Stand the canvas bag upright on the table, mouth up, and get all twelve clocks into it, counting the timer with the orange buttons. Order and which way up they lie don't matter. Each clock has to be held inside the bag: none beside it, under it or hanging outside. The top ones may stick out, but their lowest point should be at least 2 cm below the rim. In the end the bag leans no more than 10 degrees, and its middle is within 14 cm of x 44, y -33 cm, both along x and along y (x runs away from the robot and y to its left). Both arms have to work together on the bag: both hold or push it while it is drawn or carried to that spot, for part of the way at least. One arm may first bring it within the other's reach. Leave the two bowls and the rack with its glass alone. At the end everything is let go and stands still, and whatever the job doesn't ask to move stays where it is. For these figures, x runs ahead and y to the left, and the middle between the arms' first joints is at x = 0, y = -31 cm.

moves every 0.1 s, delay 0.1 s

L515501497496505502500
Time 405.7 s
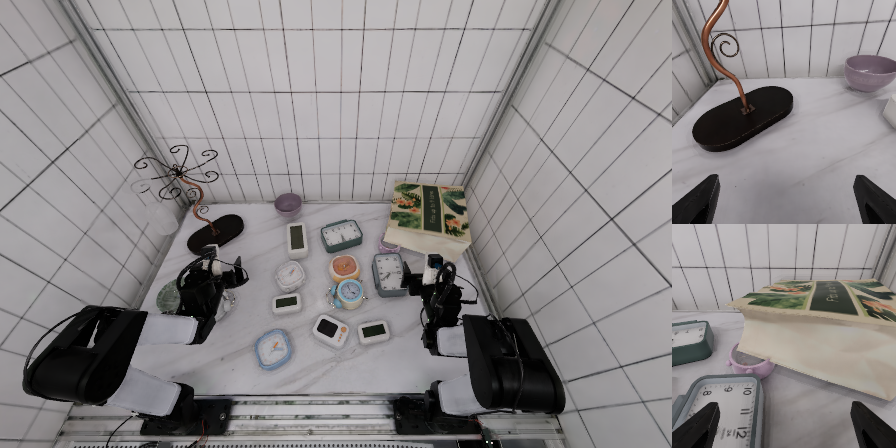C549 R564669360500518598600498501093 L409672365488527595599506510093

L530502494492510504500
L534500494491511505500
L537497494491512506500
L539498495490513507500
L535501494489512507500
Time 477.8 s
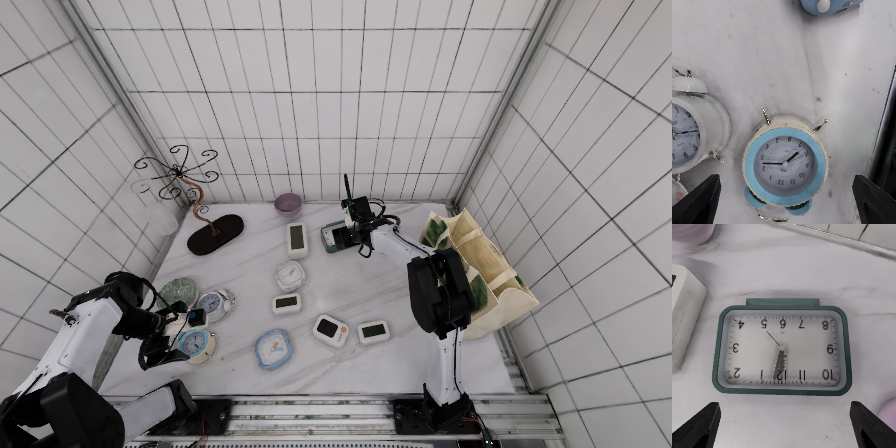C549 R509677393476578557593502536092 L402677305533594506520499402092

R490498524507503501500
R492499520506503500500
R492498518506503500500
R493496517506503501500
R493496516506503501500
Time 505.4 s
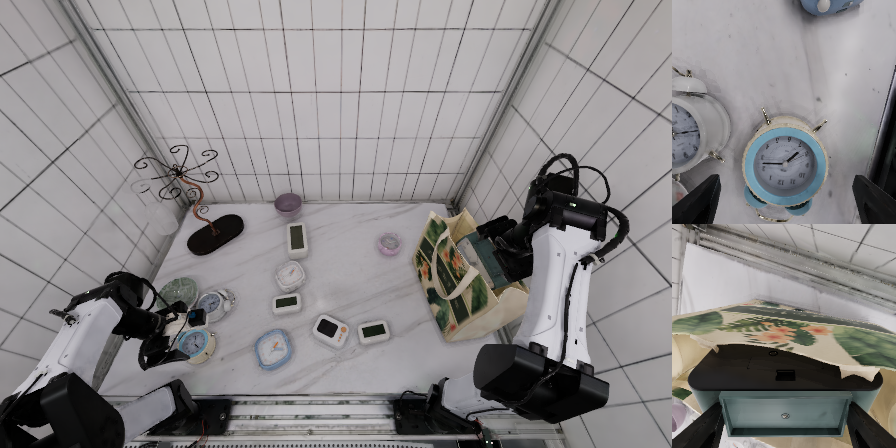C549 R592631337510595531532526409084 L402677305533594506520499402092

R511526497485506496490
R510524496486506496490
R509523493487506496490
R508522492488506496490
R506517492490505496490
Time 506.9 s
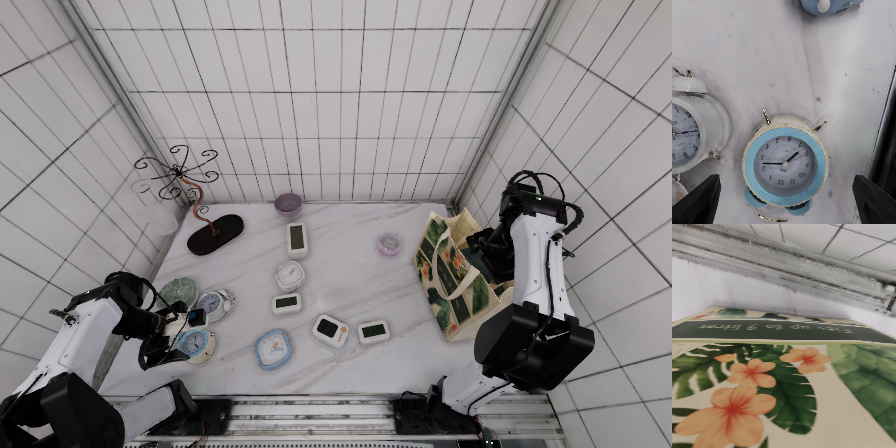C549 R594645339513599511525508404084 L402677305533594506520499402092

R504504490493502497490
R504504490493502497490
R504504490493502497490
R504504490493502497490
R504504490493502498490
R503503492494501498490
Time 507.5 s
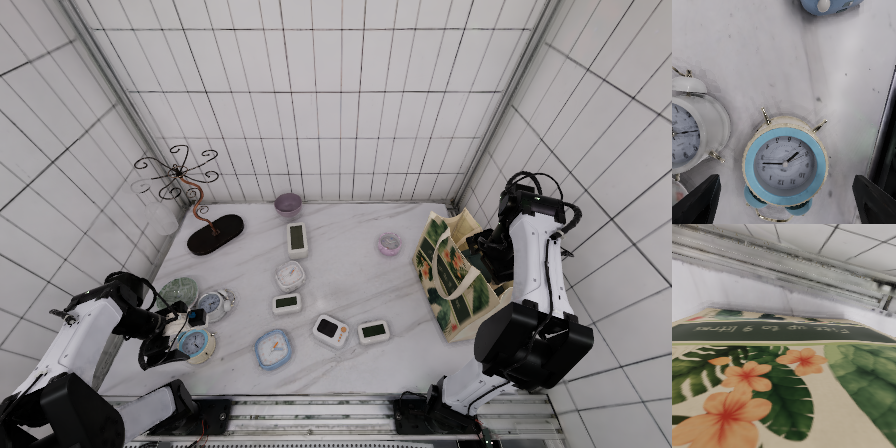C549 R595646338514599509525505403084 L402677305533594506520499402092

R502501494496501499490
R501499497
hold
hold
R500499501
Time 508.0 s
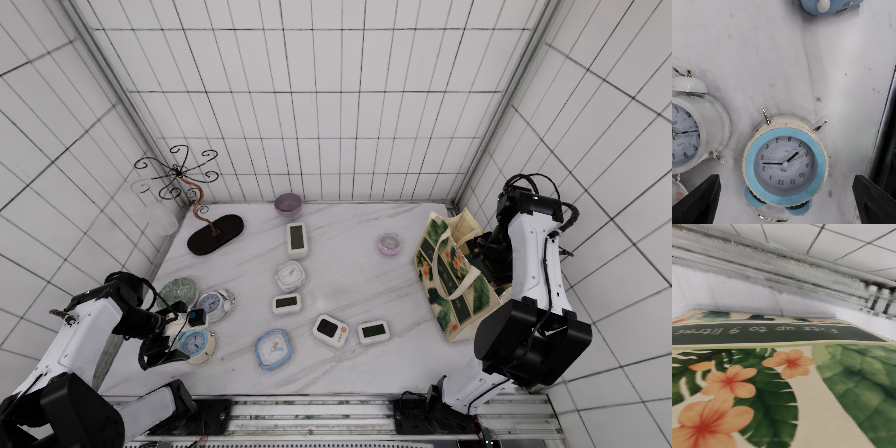C549 R595647336515599504524500403084 L402677305533594506520499402092

R500499502
hold
hold
hold
hold
R500500501501500500514
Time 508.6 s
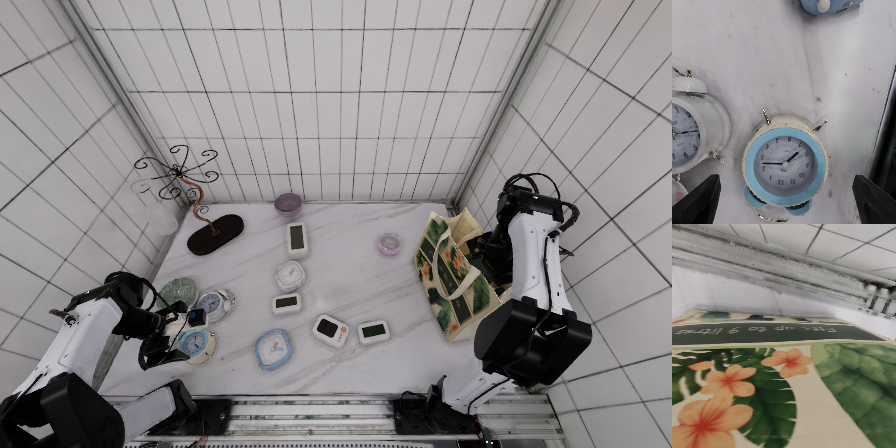C549 R595647336515599503524500403084 L402677305533594506520499402092

R500500501501500500509
R500500501501500500508
hold
hold
hold
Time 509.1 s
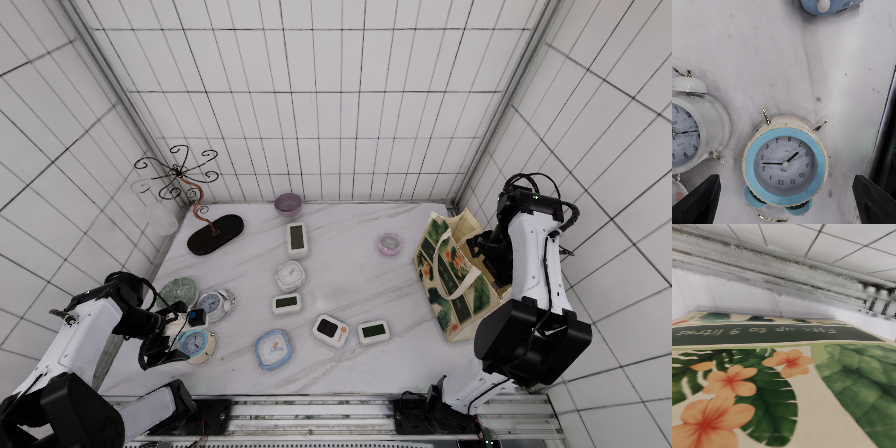C549 R596647336516599504523500403092 L402677305533594506520499402092

R498500500
hold
R498500500
R498500500
R498487502505499499500
R498475504509499496500
R495462505515499494500
R490454503518499492500
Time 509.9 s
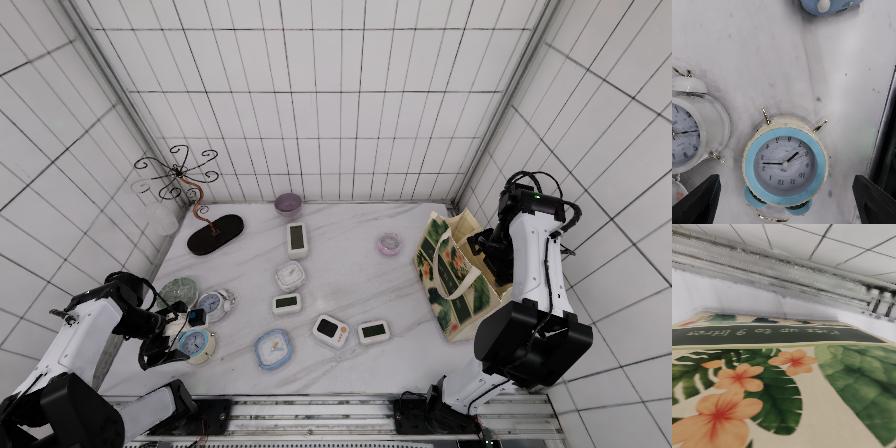C549 R596644338518598509523504403092 L402677305533594506520499402092

R481453499519499492500
R477456498520500493500
R472465496516500496500
R471475495512501498500
R473486495507501500500
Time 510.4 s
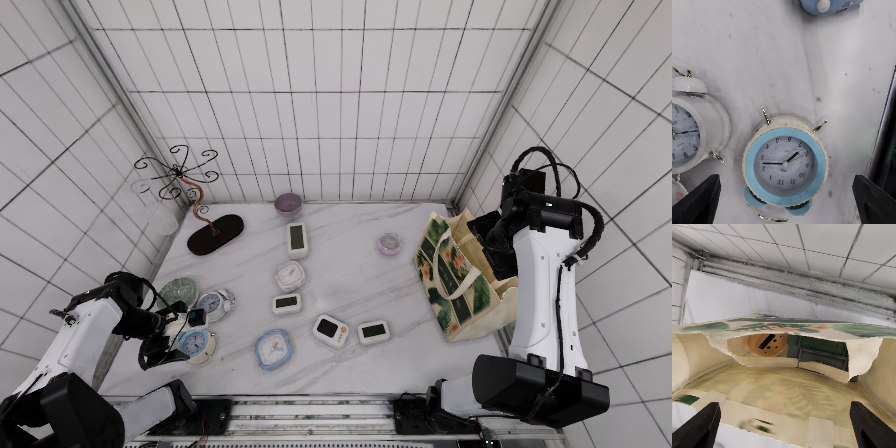C549 R587626338525590535527528408092 L402677305533594506520499402092

R483496497503502500500
R487498496501503501500
R488499495501502501500
R486497494
R487496493
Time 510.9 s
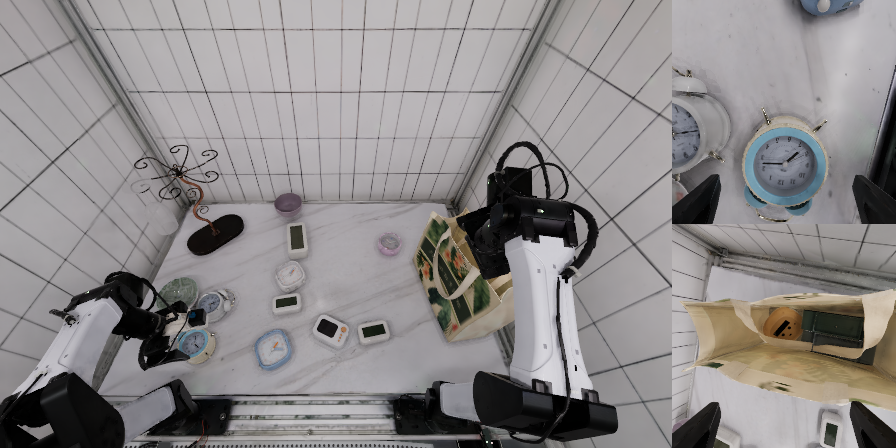C549 R579622338524588542526536410092 L402677305533594506520499402092

R490497493500501500500
R492498493
R492496493
R491496492500500500500
R492496493
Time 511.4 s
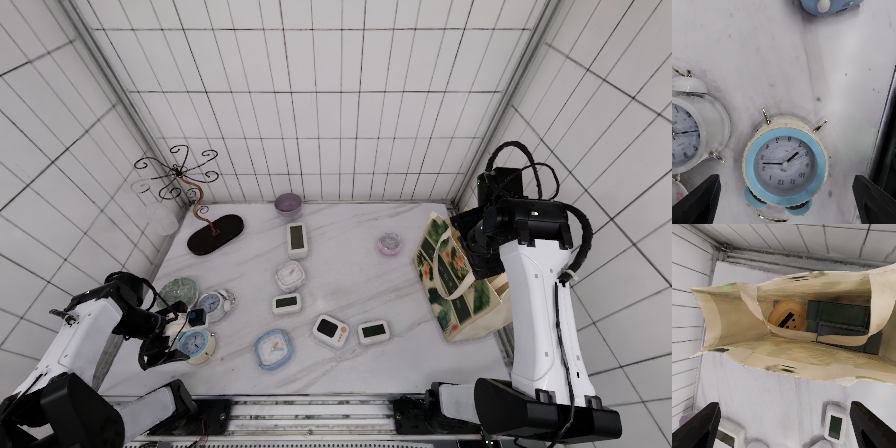C549 R575622338523587543526537411092 L402677305533594506520499402092

R496496493
R498497494
R499497494
R500497495
R500497495
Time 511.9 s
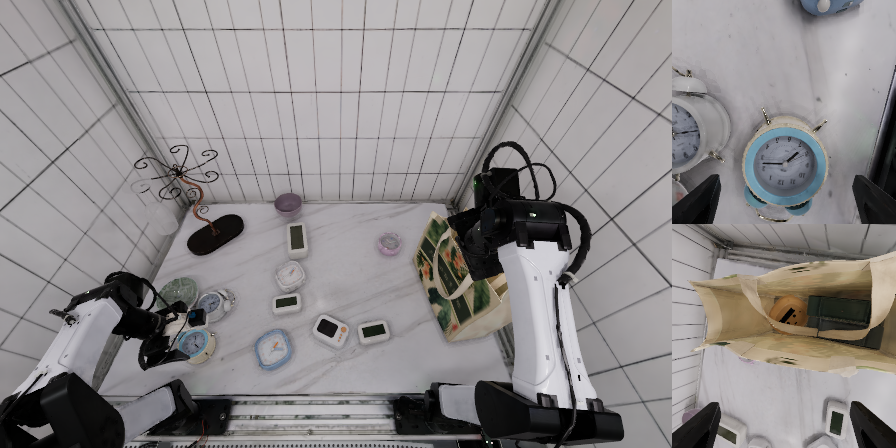C549 R573621337522587543525538411092 L402677305533594506520499402092

R500497495
R500498496
R500499497
hold
hold
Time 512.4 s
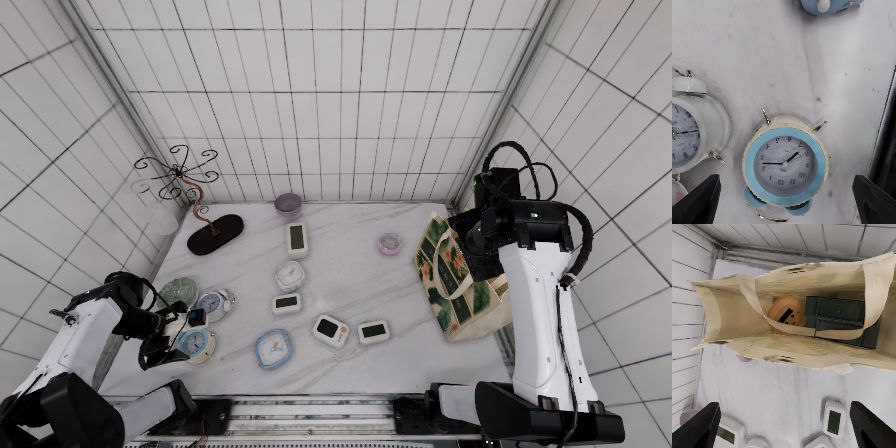C549 R573621336523588543525537411092 L402677305533594506520499402092

hold
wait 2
R504494503501493497493
R509489505501485495493
R513486507501478492487
R515486509500474492491
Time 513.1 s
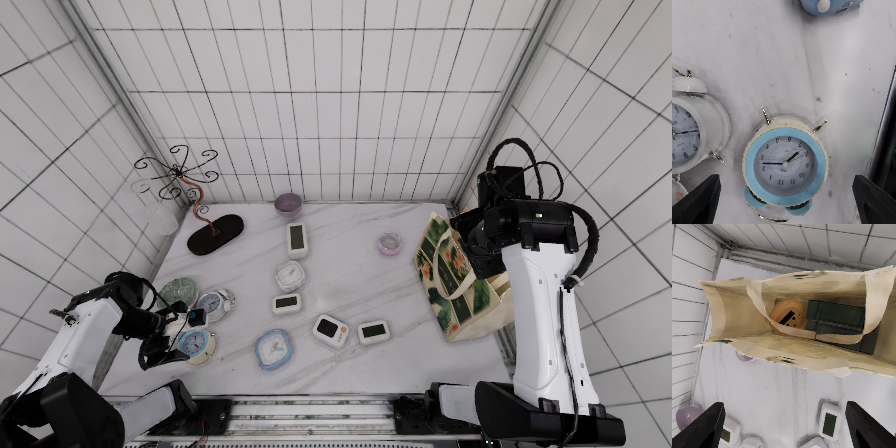C549 R575618336523586545532537413083 L402677305533594506520499402092

R512490512500471491487
R511493515499470491492
R510498516498469491488
R510498518499468491492
R511499518500468492487
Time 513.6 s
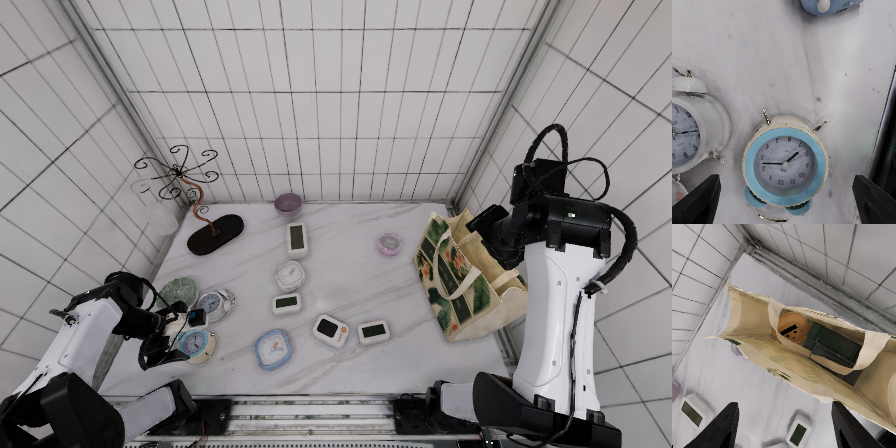C549 R582613337520584551560531426063 L402677305533594506520499402092

R511499518501468492491
R511501519501468491487
R510503520502467491492
R510505520502467491488
R511505519502467492492
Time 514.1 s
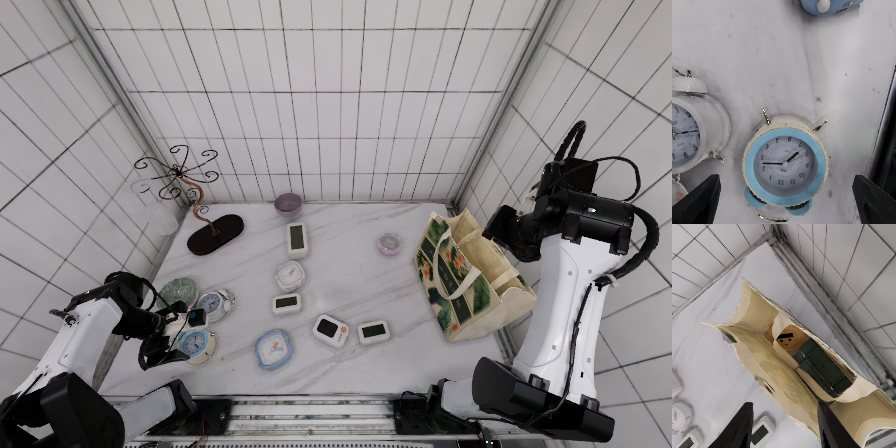C549 R588613340512583554583521449043 L402677305533594506520499402092

R511507519503468492493
R511508519503468492500
R511512518503467492500
R512514518503467492500
R511515518503469493500
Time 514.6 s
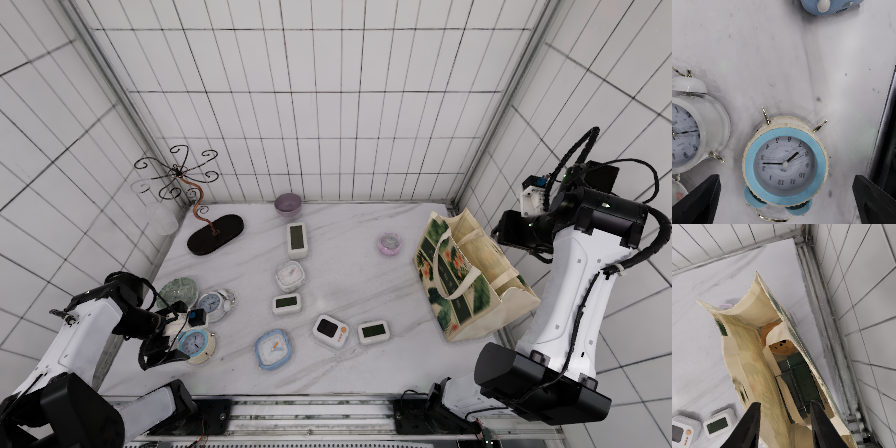C549 R594616343503583555597510480035 L402677305533594506520499402092

R509514517504472494500
R507512515504475495500
R506511513504479496500
R505511512503482498500
R504512512503485499500
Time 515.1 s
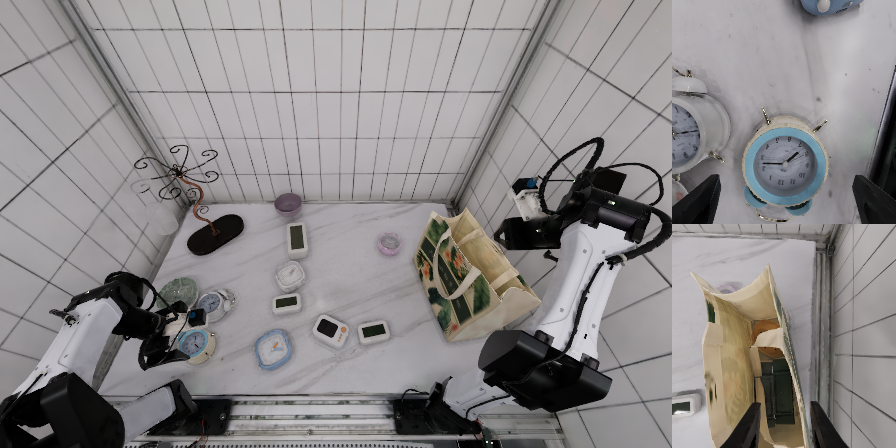C549 R598620346496583555600501507035 L402677305533594506520499402092

R504512511503486500500
R504512510503487500500
R504513509502489501500
R503513509501491503500
R501512508501494504500
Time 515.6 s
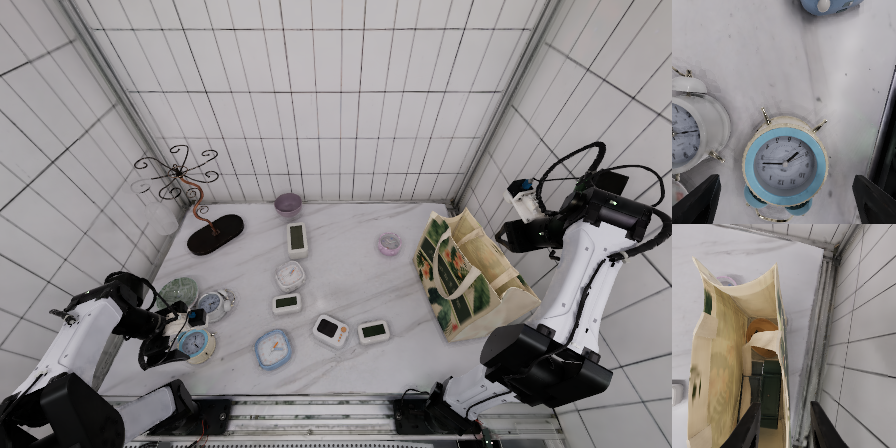C549 R599621347493583555598495520035 L402677305533594506520499402092

R500510507501496505500
R499508506501497505500
R499508506501497505500
R500508506501497505500
R500508505501498505500
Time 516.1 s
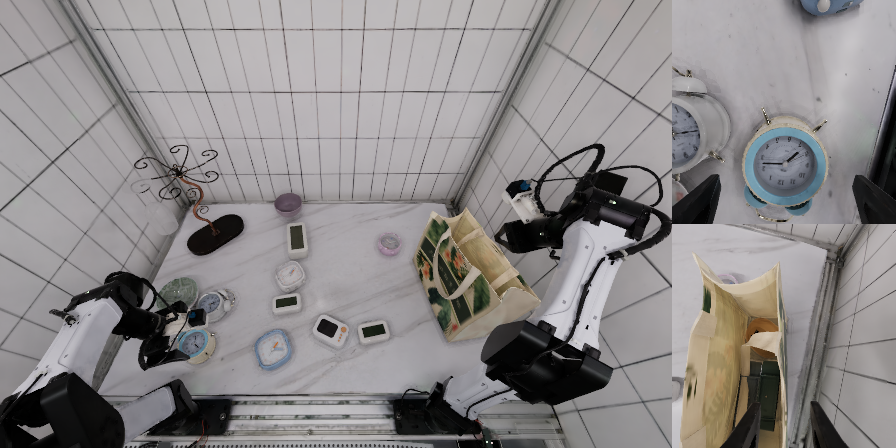C549 R600622348491583555597495523035 L402677305533594506520499402092

R500506504500499504500
R499503503
hold
hold
hold
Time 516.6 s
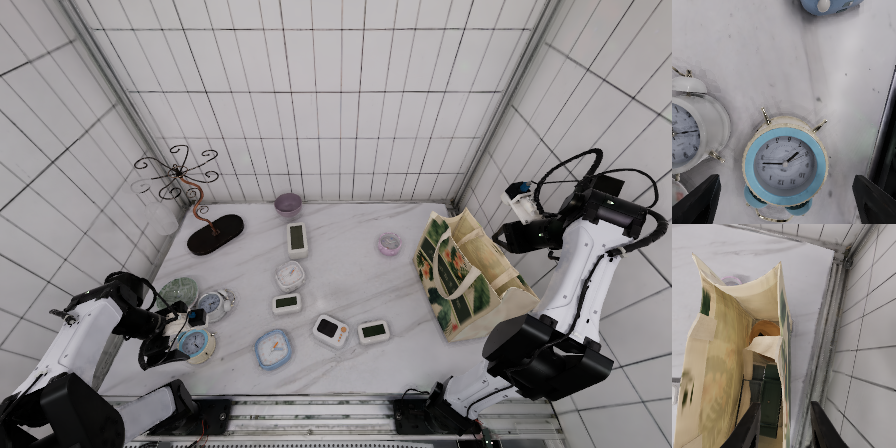C549 R600625349487582555597499524035 L402677305533594506520499402092

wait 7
R501511497501501499500
R502524495501501498500
R502533494
R504528497503501497500
R506523501505501495500
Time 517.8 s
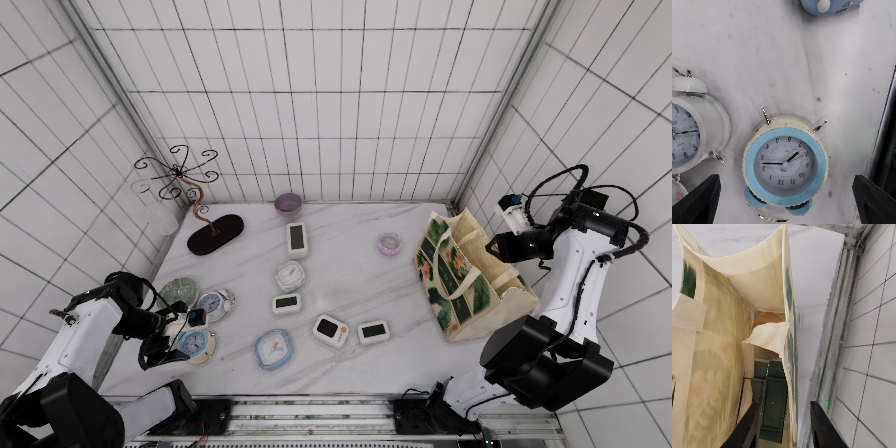C549 R599636347485584553597502524035 L402677305533594506520499402092

R506523502505501495500
R505513502504500495488
R505503502504500496488
R503498501503500497493
hold
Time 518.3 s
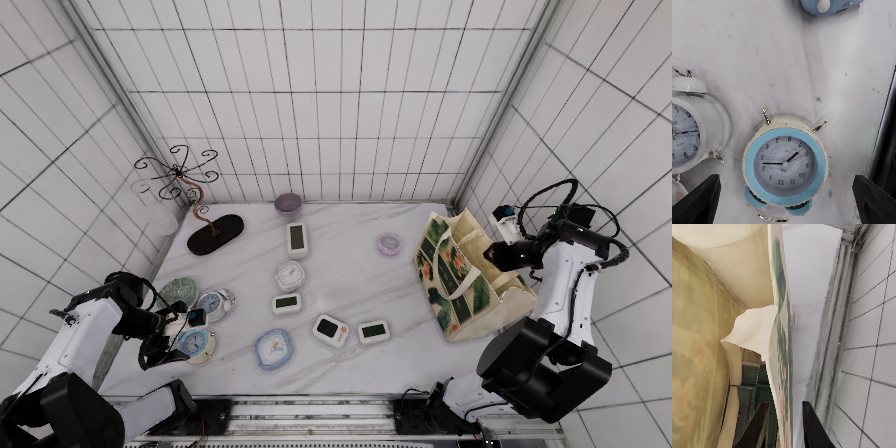C549 R600642349488582555597499524023 L402677305533594506520499402092

R500500497
R499500496
R499499496500501499488
R499500497500500499488
R499501497499500500494
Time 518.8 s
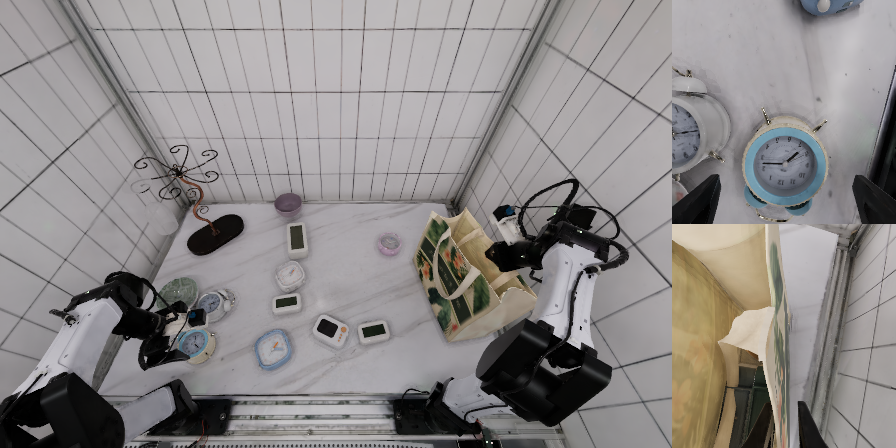C549 R601641349489581557597496524014 L402677305533594506520499402092

R500503498
R500503498
R500503498
R500503498499501501488
R500503498499501501488
R501504500499502502495
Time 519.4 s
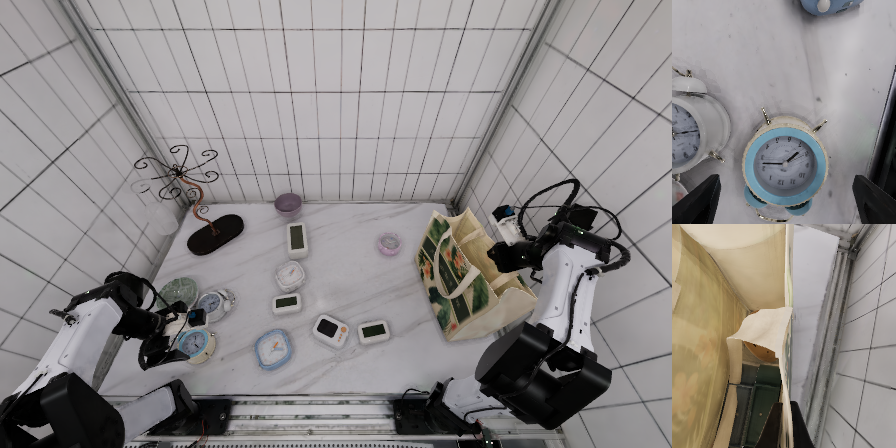C549 R600640348489581557597496524006 L402677305533594506520499402092

R501504501499501501495
R500504501499501501495
R498498501499500499495
R496492501499500497495
R494482500499500493495
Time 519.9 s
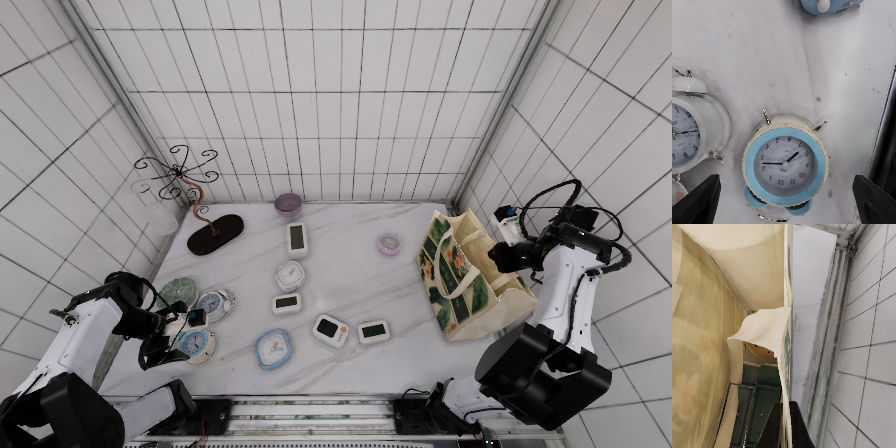C549 R600641348489581557597496523006 L402677305533594506520499402092

R490471499500500489495
R489466498501500488495
R491465497503500487495
R496468496504500489495
R499469497505500491495
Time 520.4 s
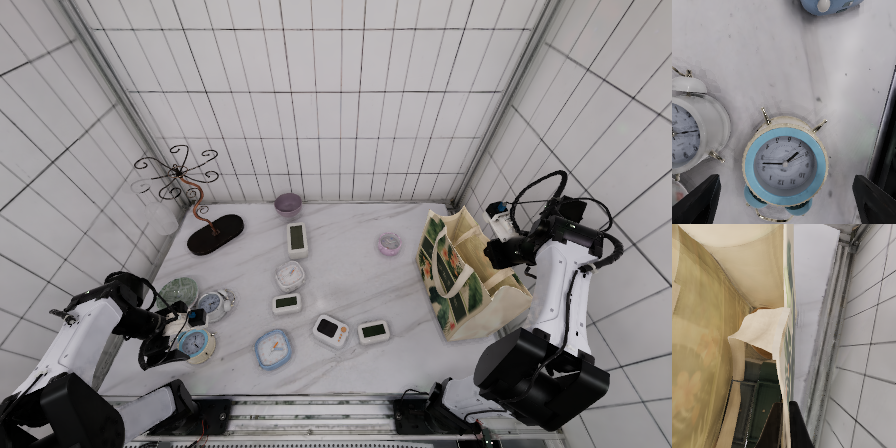C549 R597638348494584553597492523006 L402677305533594506520499402092

R501471498506500492495
R501471499507500493495
R501471500507499493495
R501471500507499493495
R500473502507499493495
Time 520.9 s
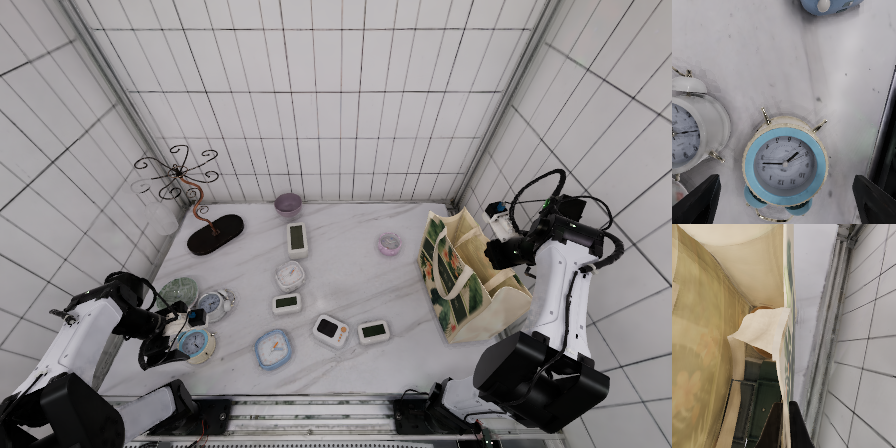C549 R597637346498586551597490522005 L402677305533594506520499402092

R499476505508498495495
R498483508508497497495
R499490508506497499495
R499496508504498500495
R499498508503498501495
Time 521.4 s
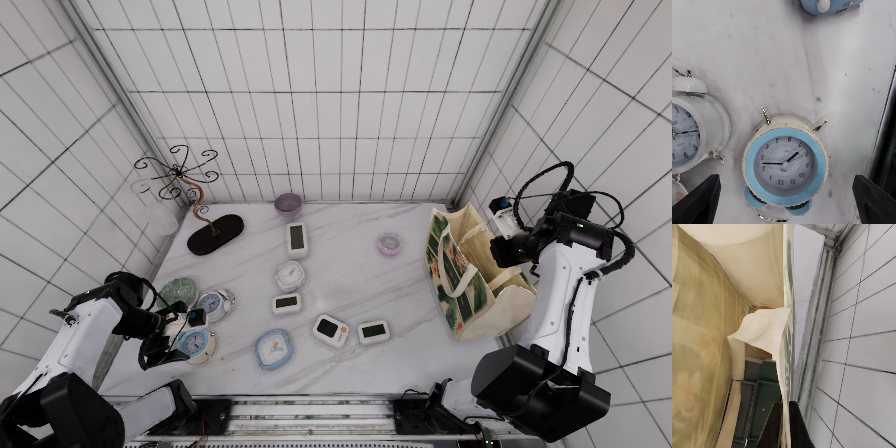C549 R597631345502584555596484522005 L402677305533594506520499402092

R499498507503499501495
R500499506
R501500504
R501501502
R501502501
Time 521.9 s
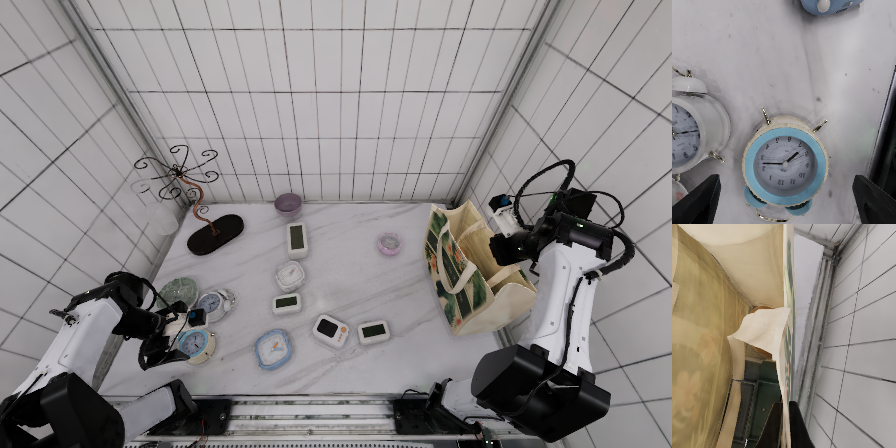C549 R597630347501582558596483523005 L402677305533594506520499402092

R501503500
R501503500
R501502500
R501502500
R501502500
R500502500
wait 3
R501501501500499500495
R502500503
R505500508500496498495
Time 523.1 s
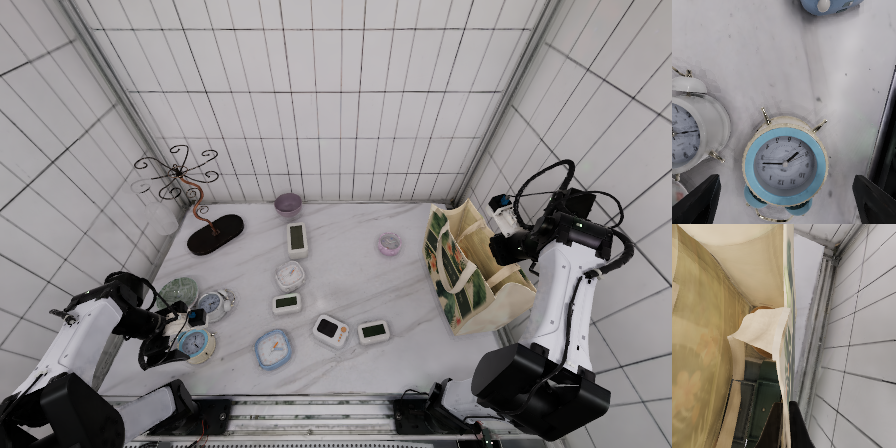C549 R597631347500582557596484523005 L402677305533594506520499402092

R508498512501493497495
R511495516501490496495
R512494518502488495495
R508497516502488495495
R505500512501489495495
